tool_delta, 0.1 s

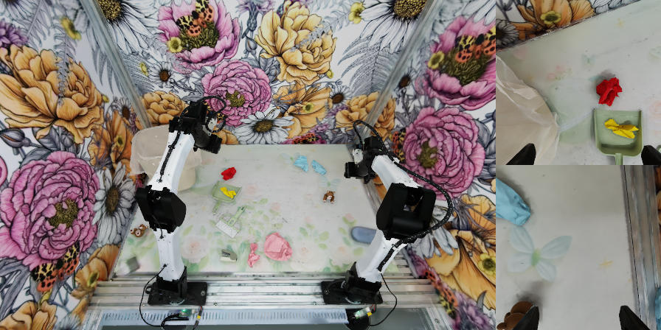R 470 749 570, 11 91 40, 99 -7 -12, 63. L -163 608 618, 10 84 53, 95 8 -31, 84. Camera 880, 0 77 64, 100 1 0

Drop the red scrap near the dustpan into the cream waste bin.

R500500500500500500501 L498519553494497510501
